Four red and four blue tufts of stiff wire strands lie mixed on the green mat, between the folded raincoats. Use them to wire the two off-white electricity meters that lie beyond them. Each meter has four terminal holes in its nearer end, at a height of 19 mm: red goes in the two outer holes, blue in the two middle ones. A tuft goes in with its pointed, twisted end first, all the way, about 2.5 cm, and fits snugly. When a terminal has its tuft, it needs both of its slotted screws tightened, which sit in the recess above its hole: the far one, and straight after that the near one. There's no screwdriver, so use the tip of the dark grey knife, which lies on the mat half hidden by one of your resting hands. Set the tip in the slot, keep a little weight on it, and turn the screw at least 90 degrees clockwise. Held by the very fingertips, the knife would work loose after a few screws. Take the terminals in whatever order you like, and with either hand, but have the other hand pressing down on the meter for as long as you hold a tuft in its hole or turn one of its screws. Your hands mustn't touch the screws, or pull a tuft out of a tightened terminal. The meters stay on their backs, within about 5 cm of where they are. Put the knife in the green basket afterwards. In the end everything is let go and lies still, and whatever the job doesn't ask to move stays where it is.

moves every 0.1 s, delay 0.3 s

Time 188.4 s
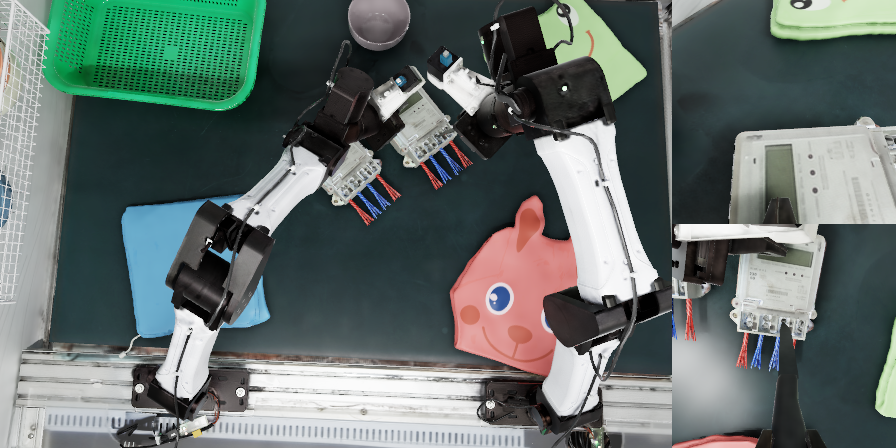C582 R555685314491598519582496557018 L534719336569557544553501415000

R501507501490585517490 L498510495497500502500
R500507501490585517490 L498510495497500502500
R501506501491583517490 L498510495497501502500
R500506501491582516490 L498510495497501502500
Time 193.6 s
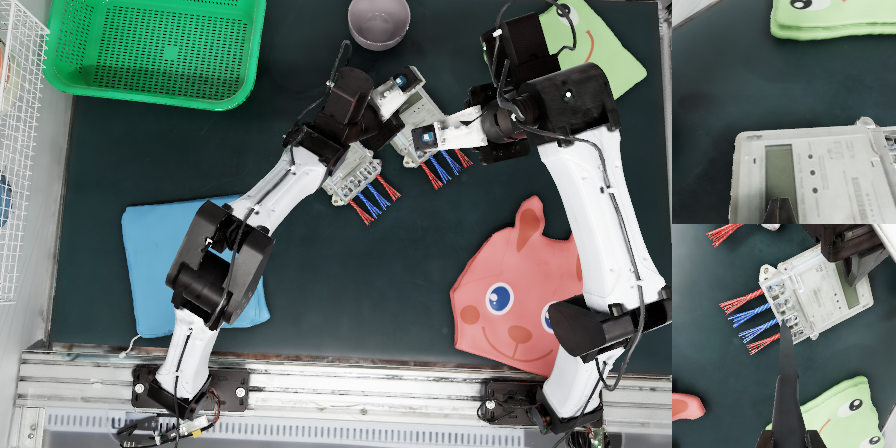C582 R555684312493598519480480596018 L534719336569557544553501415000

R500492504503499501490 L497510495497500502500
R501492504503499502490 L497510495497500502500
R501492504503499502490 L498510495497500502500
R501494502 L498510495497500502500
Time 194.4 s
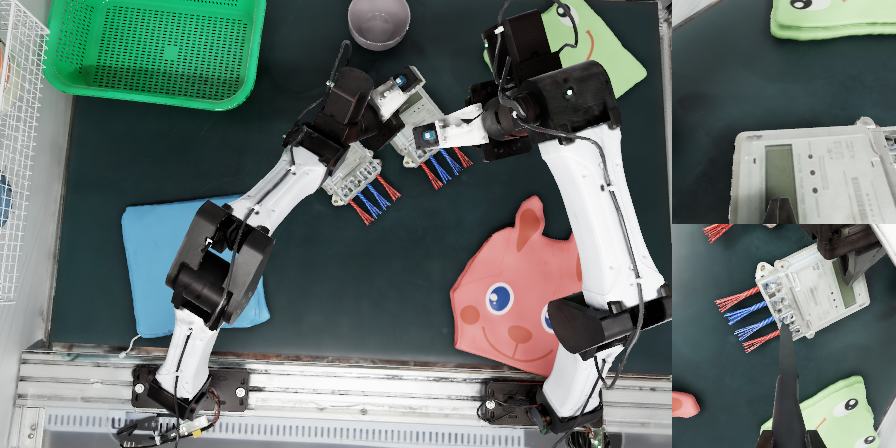C582 R556684313493598521478478595018 L534719336569557544553501415000

R499496500 L497510495497500502500
R499496500 L497510495497500502500
R499496499 L498510495497500502500
R500497499 L498510495497500502500
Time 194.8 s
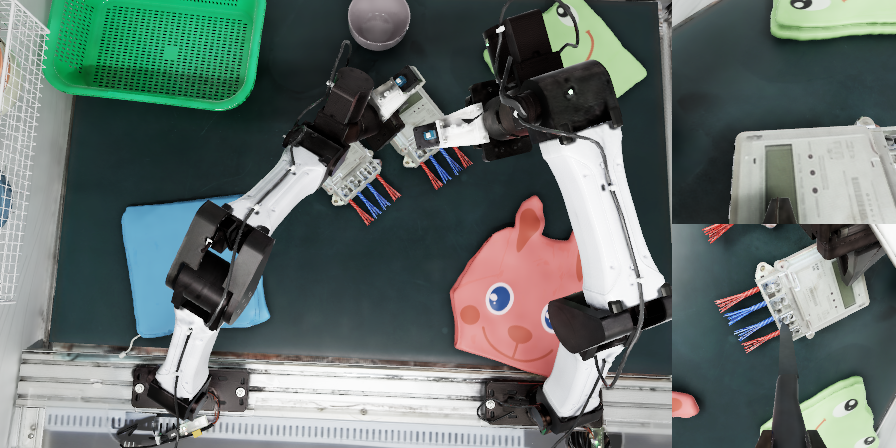C582 R556684314492598521478478595018 L534719336569557544553501415000

R500497499 L498510495497500502500
R500497499 L498510495497501502500
R500497498 L498510495497500502500
R500497499 L498510495497501502500
R500498499 L498510495497500502500
L498510495497500502500
L497510495497500502500
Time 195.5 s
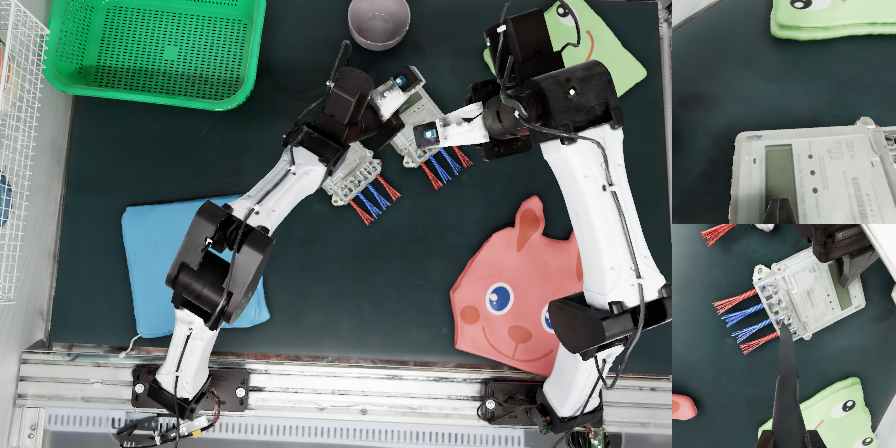C582 R555683314491597522478477595018 L534719336569557544553501415000

L498510495497501502500
R501501500 L498510495497501502500
R501503500499501499490 L498510495497500502500
R501505501 L497510496497500502500
R501507501 L497510495497500502500
R501508502 L498510495497500502500
R501509502498500499490 L498510495497500502500
R501509501497500498490 L497510495497500502500
R501509500497500498490 L498510495497500502500
R501509501 L498510495497501502500
R501513501496501498490 L498510495497501502500
R501513500496501498490 L498510495497500502500
R501513501497500498490 L497510496497500502500
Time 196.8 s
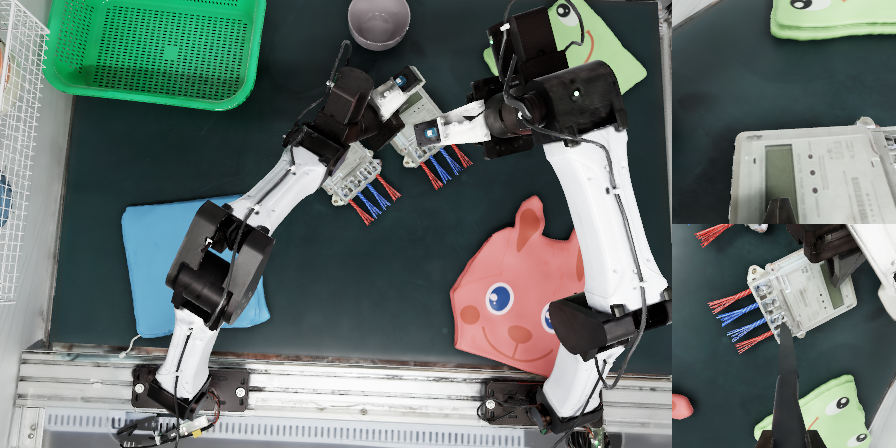C582 R555681314490597523478475594018 L534719336569557544553501415000

R501512501497500498490 L497510496497500502500
R502510501 L498510495497500502500
R501507500 L498510495497500502500
R501504500 L498510495497500502500
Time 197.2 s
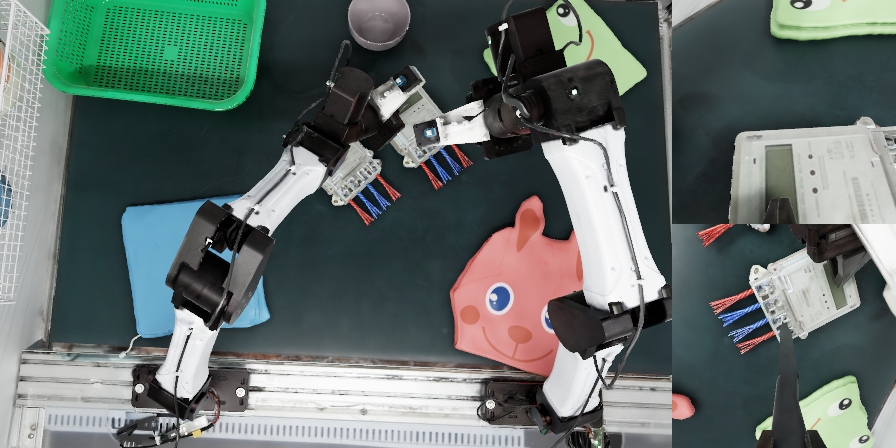C582 R555683314491597522478477595018 L534719336569557544553501415000

R501503499 L498510495497501502500
R501503499 L498510495497501502500
R501503499 L498510495497500502500
R501503499 L497510495497500502500
R501503499 L497510495497500502500
R500503499 L498510495497500502500
R500503499 L498510495497500502500
R500503499 L498510495497500502500
R501503499 L498510495497501502500
R500503499 L498510495497501502500
R500501499 L498510495497500502500
R500499498500500500490 L497510495497500502500
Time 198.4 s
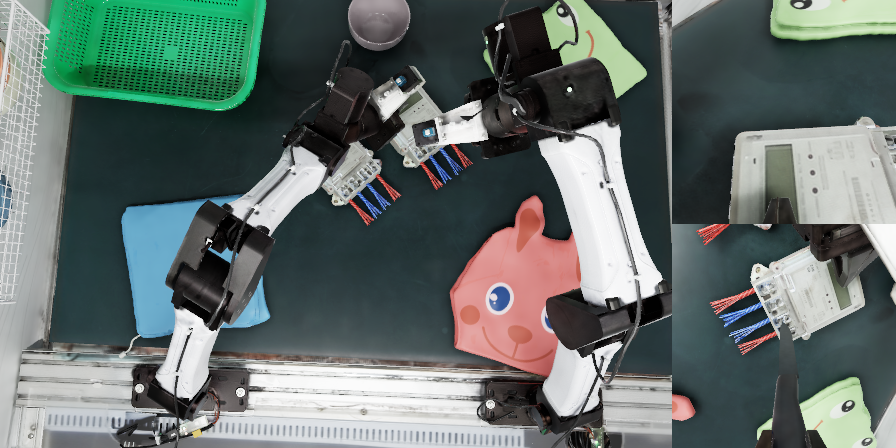C582 R555684315492597521478478595018 L534719336569557544553501415000

R499497498 L497510495497500502500
R499495497501500501490 L498510495497500502500
R500495497 L498510495497500502500
R501494497 L498510495497500502500
R500494498 L498510495497501502500
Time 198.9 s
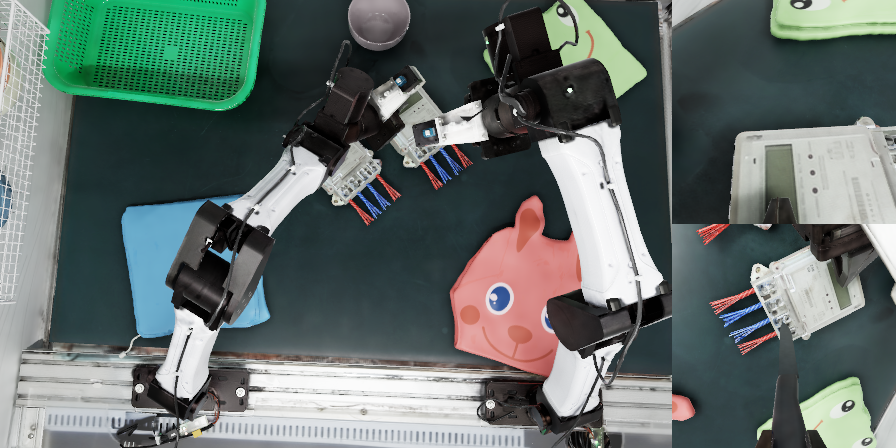C582 R555684315492597521478477595018 L534719336569557544553501415000

R500494498 L498510495497501502500
R500494498 L498510495497501502500
R500494498 L497510495497500502500
R500494498 L497510496497500502500
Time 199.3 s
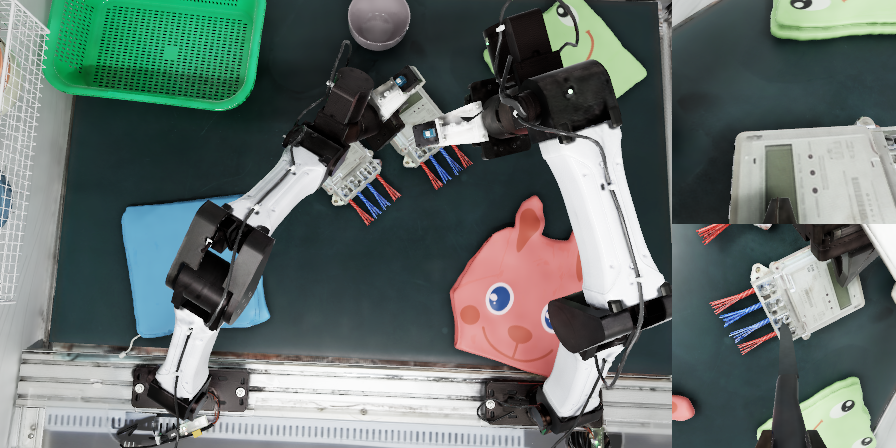C582 R555684314491597522478477595018 L534719336569557544553501415000

R501494498 L497510495497500502500
R501494498 L497510495497500502500
R500494498 L498510495497500502500
R500495498 L497510495497500502500
R500495500 L497510495497500502500
R499495502 L498510495497500502500
R498494504503500501490 L498510495497500502500
R498495505503500501490 L498510495497500502500
R499483501506500502490 L498510495497501502500
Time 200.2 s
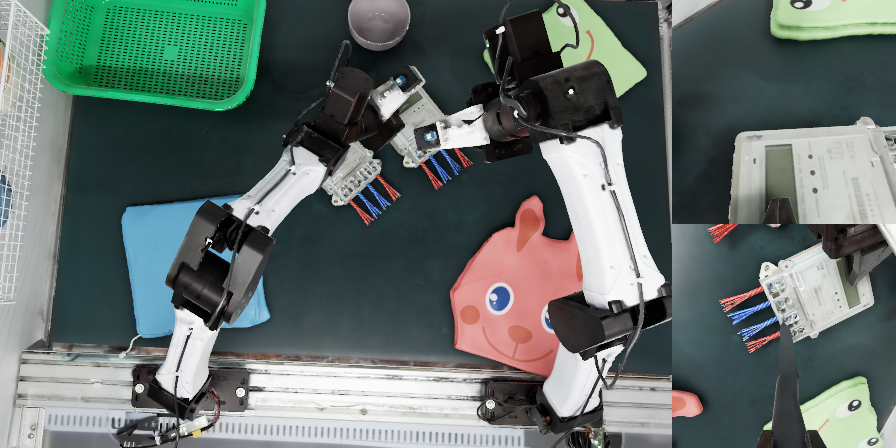C582 R556684313492598519478480595018 L534719336569557544553501415000

R501475496507500503490 L498510495497501502500
R501477495506500502490 L498510495497500502500
R501482496505500502490 L497510495497500502500
R500493498 L497510495497500502500
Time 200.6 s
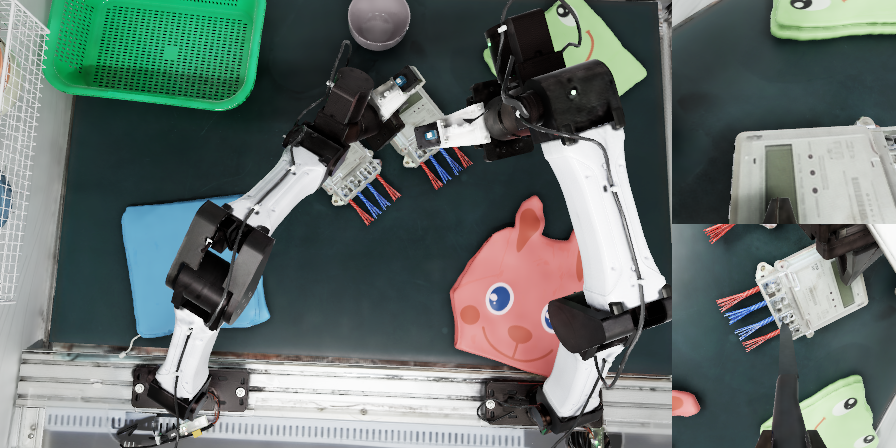C582 R556680313491597523478476595018 L534719336569557544553501415000

L498510495497500502500
R500504501 L498510495497500502500
R499505501 L498510495497500502500
R499508502498500500490 L498510495497501502500
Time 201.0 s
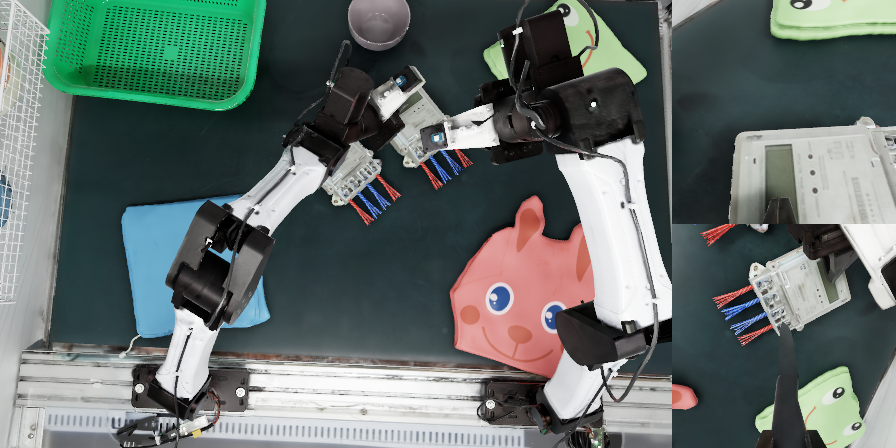C582 R556676312490596526479473594018 L534719336569557544553501415000

R498509504 L498510495497501502500
R498511505498500499490 L498510495497501502500
R497514505497500499490 L497510495497500502500
R497516506497500499490 L497510495497500502500
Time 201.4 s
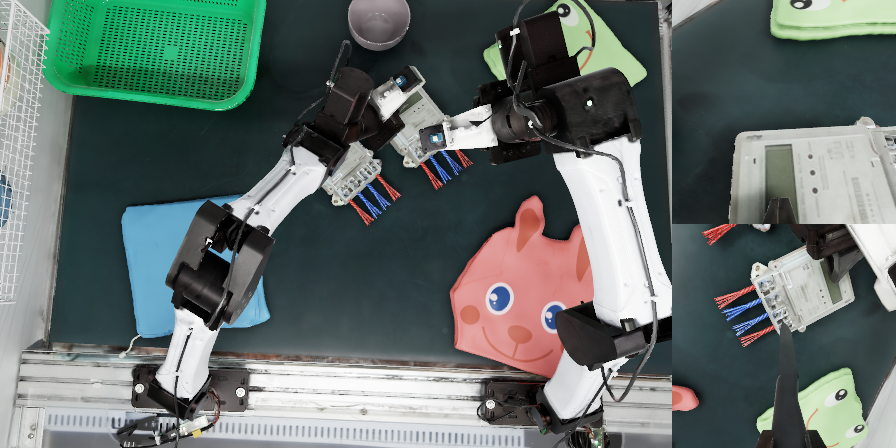C582 R556678312491596525479473594018 L534719336569557544553501415000

R499517506496500499490 L497510496497500502500
R499514505497500499490 L497510495497500502500
R499511504 L498510495497500502500
R498509503 L498510495497500502500
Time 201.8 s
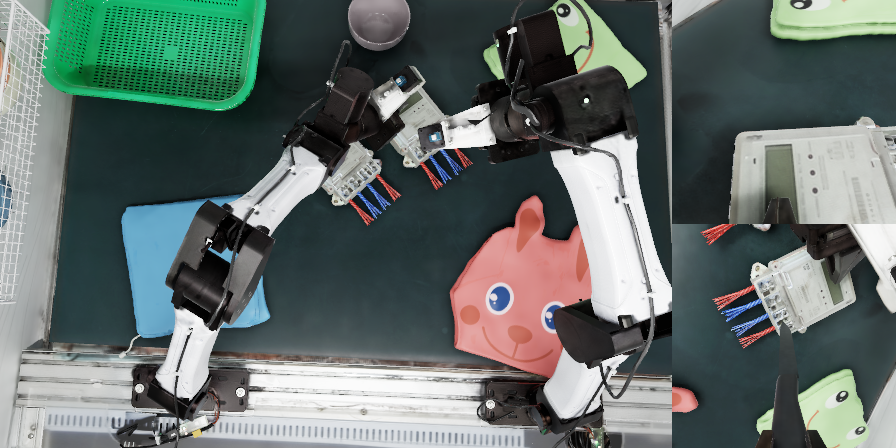C582 R556680313491597524478475594018 L534719336569557544553501415000

R499508503 L498510495497500502500
R499508503 L498510495497500502500
R499508503 L498510495497501502500
R499505502 L498510495497501502500
R500502501 L498510495497500502500
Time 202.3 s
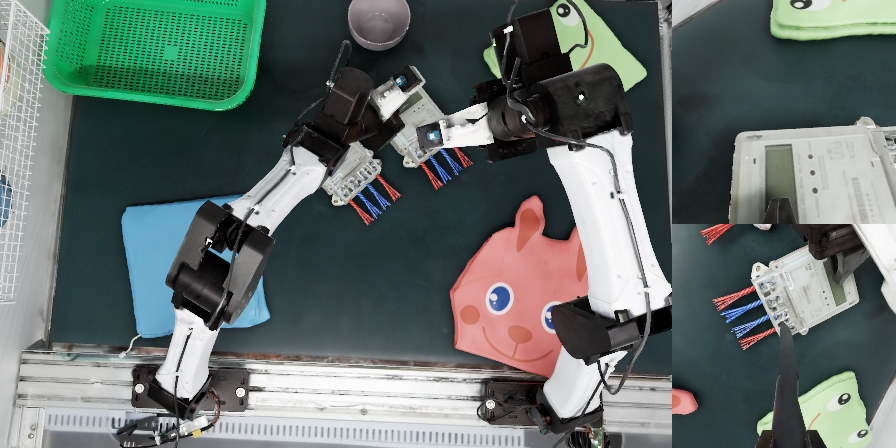C582 R556681313491597523478476595018 L534719336569557544553501415000

L497510495497500502500
L497510495497500502500
L498510495497500502500
L498510495497500502500
